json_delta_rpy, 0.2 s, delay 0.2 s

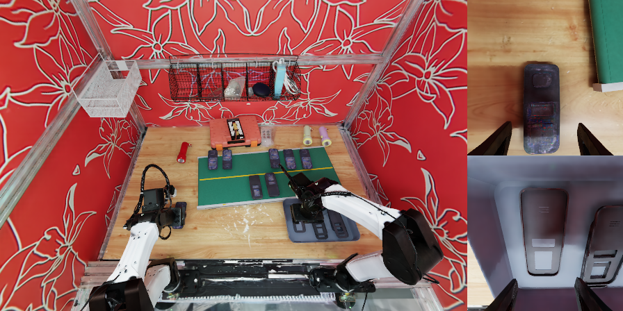R 199 -189 51, -2 -1 -100, 2 -100 1, 61. L 227 312 50, 44 -9 -89, -2 -100 9, 67. Camera -99 63 864, 61 2 -79, 0 -100 -2

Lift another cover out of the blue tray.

{"right": {"position": {"x": -0.1, "y": 0.7, "z": -8.1}, "rotation": {"roll": 0.2, "pitch": -0.2, "yaw": -0.1}, "grip": 0.66}, "left": {"grip": 0.73}}
